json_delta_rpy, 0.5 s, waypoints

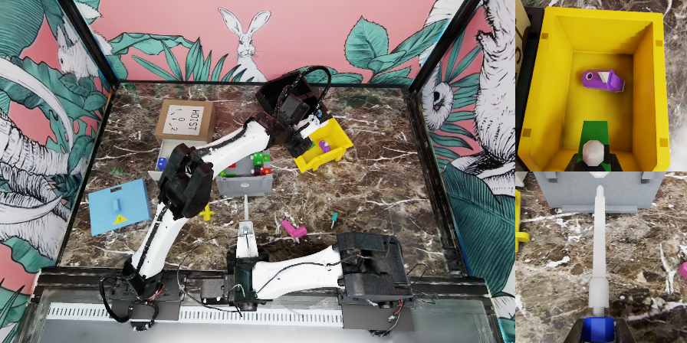R 107 38 72, 76 6 -65, 7 -100 0, 21. L 416 -130 97, 31 -54 -79, -88 -48 -1, 20. Camera -97 6 875, 47 1 -88, 2 -100 0

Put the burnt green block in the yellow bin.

{"right": {"position": {"x": 0.1, "y": -0.2, "z": 0.2}, "rotation": {"roll": -0.1, "pitch": 0.1, "yaw": 0.0}, "grip": 0.00}, "left": {"position": {"x": 4.3, "y": -13.4, "z": -24.1}, "rotation": {"roll": -1.7, "pitch": -0.7, "yaw": -0.4}, "grip": 0.00}}
